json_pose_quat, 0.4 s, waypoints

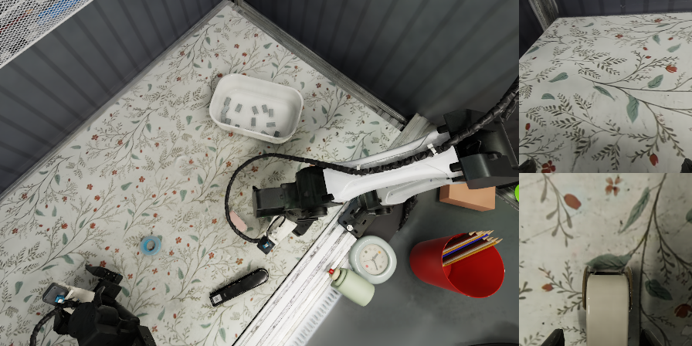R 139 -117 34, -1 17 -99, 100 3 -1, 45. L 406 327 62, 88 27 -39, 23 -96 -16, 96. Camera 139 -8 760, 18 -21 -96, -76 -65 0
{"right": {"position": [0.139, -0.117, 0.034], "rotation": [0.064, -0.696, -0.713, -0.056], "gripper": 0.045}, "left": {"position": [0.406, 0.327, 0.062], "rotation": [0.129, -0.833, -0.055, -0.536], "gripper": 0.096}}

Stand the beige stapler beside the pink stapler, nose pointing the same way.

{"right": {"position": [0.141, -0.114, 0.030], "rotation": [0.061, -0.704, -0.705, -0.060], "gripper": 0.038}}
